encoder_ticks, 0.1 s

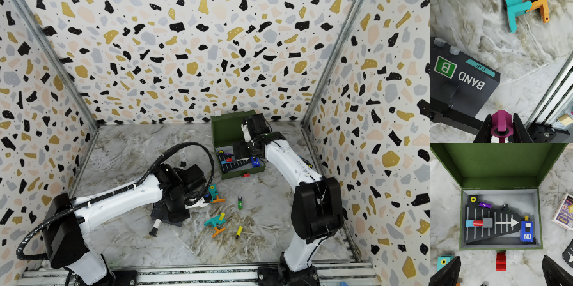R joints 15 100 82 -40 0 3, 431 -201 176, 53 11 -84, 19 -98 -1, 92. L joints -54 98 80 -73 -1 19, 182 61 138, 2 1 -100, -96 -29 -3, 20. Camera -119 -55 884, 64 -2 -77, -3 -100 0
2213,3187,2981,1588,2051,2080,92,1435,3159,2956,1222,2031,2262,20

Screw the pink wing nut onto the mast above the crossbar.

2196,3081,2905,1643,2025,2085,93,1449,3175,2990,1199,2042,2153,8
